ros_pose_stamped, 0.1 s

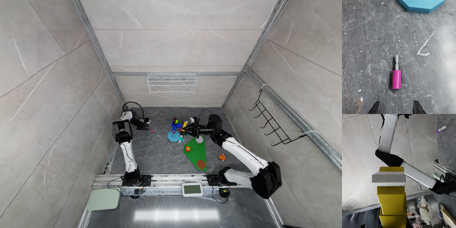R 233 -27 334, 6 99 -11, -22 -9 -97, 17. L 423 284 68, 0 -70 -71, -100 1 -1, 35. Camera -122 65 910, 65 -1 -76, -1 -100 0
right_pose: {position: {x: 0.2329, y: -0.0268, z: 0.3338}, orientation: {x: -0.738, y: 0.100, z: 0.053, w: 0.666}}
right_gripper: {position: 0.0168}
left_pose: {position: {x: 0.4227, y: 0.2835, z: 0.0684}, orientation: {x: 0.649, y: -0.659, z: 0.270, w: 0.268}}
left_gripper: {position: 0.0349}

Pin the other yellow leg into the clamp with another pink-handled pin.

right_gripper: {position: 0.0000}
left_pose: {position: {x: 0.4233, y: 0.2744, z: 0.0490}, orientation: {x: 0.648, y: -0.659, z: 0.272, w: 0.268}}
left_gripper: {position: 0.0341}
